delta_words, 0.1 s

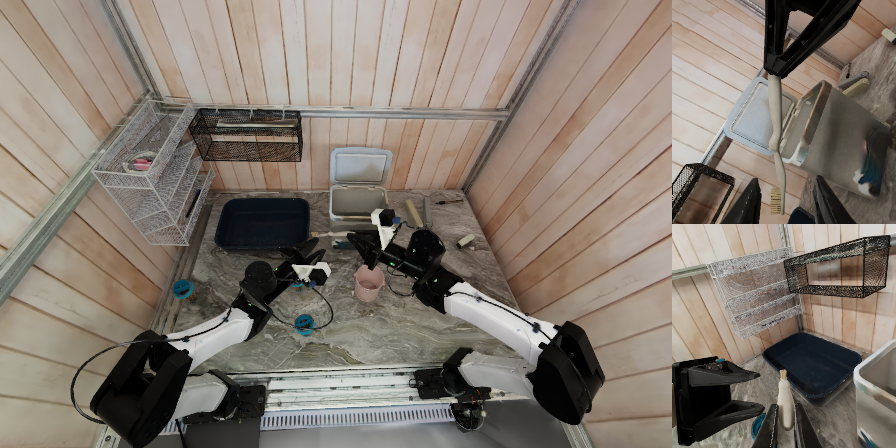R 61 571 412, -84 4 53, 53 23 82, 10. L -29 616 404, 70 -7 71, 41 85 -32, 38. Camera 865, 2 79 62, 100 -3 0

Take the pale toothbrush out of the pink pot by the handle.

R right 1 down 2 near 1 tipaway 0 close 10 L up 8 tipaway 1 tipright 1 close 1
